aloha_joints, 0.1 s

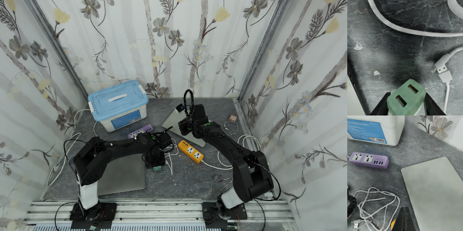R joints 21 87 63 -17 -14 -13, 390 -107 175, 57 50 -65, 65 -76 -1, 0. L joints -51 111 76 -54 6 -63, 211 21 31, -8 -6 -100, 18 -98 4, 43. Camera -127 -68 887, 63 0 -78, 0 -100 0
[-0.885, 1.938, 1.325, -0.950, 0.110, -1.091, 0.46, 0.367, 1.524, 1.094, -0.291, -0.249, -0.226, 0.00]

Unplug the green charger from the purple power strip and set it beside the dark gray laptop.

[-0.898, 1.954, 1.315, -0.986, 0.105, -1.104, 0.00, 0.366, 1.531, 1.095, -0.302, -0.247, -0.227, 0.00]
